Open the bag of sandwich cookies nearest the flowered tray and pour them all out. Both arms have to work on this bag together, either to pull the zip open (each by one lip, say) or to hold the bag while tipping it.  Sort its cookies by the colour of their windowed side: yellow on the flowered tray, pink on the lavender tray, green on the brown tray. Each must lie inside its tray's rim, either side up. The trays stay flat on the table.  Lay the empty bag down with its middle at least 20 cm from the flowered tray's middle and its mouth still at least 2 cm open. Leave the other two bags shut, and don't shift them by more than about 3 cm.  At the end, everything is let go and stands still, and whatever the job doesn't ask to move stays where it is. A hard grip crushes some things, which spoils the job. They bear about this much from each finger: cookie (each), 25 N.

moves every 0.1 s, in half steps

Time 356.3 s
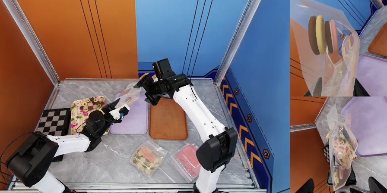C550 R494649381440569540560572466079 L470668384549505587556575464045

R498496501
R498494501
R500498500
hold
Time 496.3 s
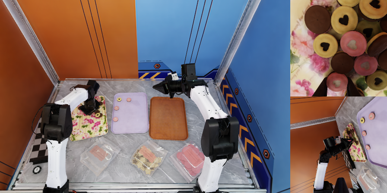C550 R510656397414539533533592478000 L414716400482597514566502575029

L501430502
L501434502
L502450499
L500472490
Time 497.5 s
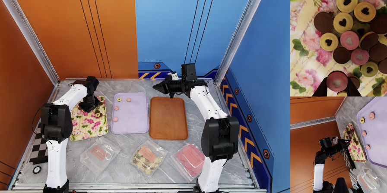C550 R510656397414539533533592478000 L414709399481598512566503575029

L500486503
L500490503
L498496501
hold
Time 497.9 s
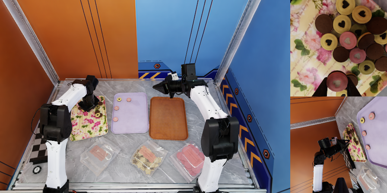C550 R510656397414539533533592478000 L414707400482597513566502575029

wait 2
L513500498500512500500
L528496497500522500500
L561494492500552500500
L592498486499578498500
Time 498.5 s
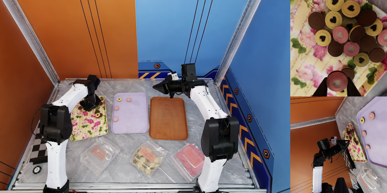C550 R510656397414539533533592478000 L419705399483597516575503566029

L617506483498600497500
L630512483498612497500
L634516485499618496500
L634516485499622496500
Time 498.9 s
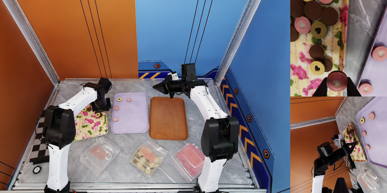C550 R510656397414539533533592478000 L438705396492598521598504518029

L634516485498622494500
L634516485498622494500
L618532487498602494500
L605550494498584494500
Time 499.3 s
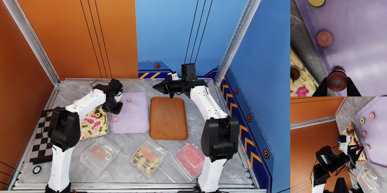C550 R510656397414539533533592478000 L457704394505597522593503464029

L572580496495554496500
L549596499493532498500
L528582501495516496500
L519568498495510496500
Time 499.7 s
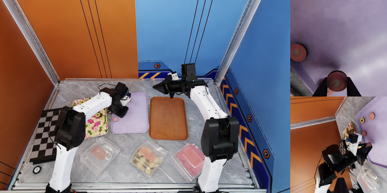C550 R510656397414539533533592478000 L463710394508597521586504450029

L512556499494506495500
L510552497492506496500
L511552494492504496509
L510552493490504497509
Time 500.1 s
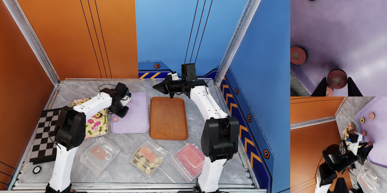C550 R510656397414539533533592478000 L463711394509597522586504449035

L508552491490504497506
L508552491490504497500
L506546491490504497500
L504528495493502498500
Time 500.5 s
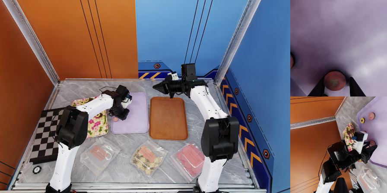C550 R510656397414539533533592478000 L464716393510598518585502448037

L500500500500500500500
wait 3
L498486501
L498472501
L500454500
L501434502
L501428502
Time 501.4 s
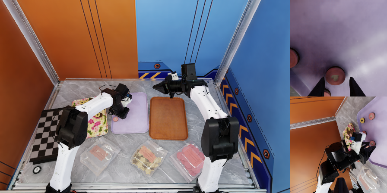C550 R510656397414539533533592478000 L464712394509598518585501448037

L500430500
L496448495
L496458495
L498466497
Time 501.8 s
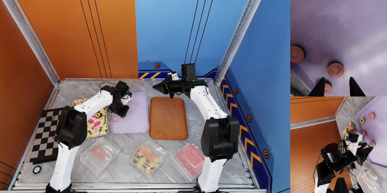C550 R510656397414539533533592478000 L464709393509598517585501448037

L500466500
L501464502
L501466504
L502472503
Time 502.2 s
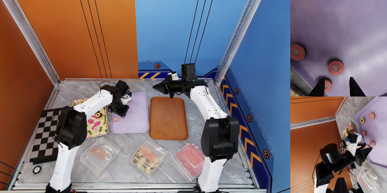C550 R510656397414539533533592478000 L464708393509598516585501448037

L501476502
L502484503
L501492502
hold
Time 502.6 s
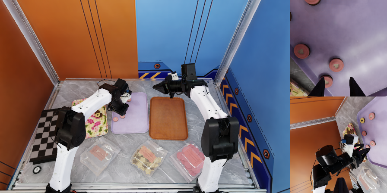C550 R510656397414539533533592478000 L464704394510598518585501448037

hold
L500504500
L500504500
L500504500
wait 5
L494504522506500495500
L488504544514500489500
L480504594533500478500
L466506635549500469500
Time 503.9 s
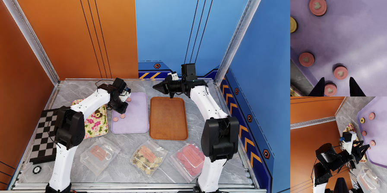C550 R510656397414539533533592478000 L463706400515596525585500448037

L459506660554500465500
L468504671557504465500
L488510638544506475500
L505534601527508483500
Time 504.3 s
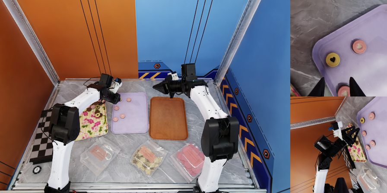C550 R510656397414539533533592478000 L454705422527584547587500451037

L513534555513508490500
L517522532508508494500
L514512519506506495500
L510510517505504496500
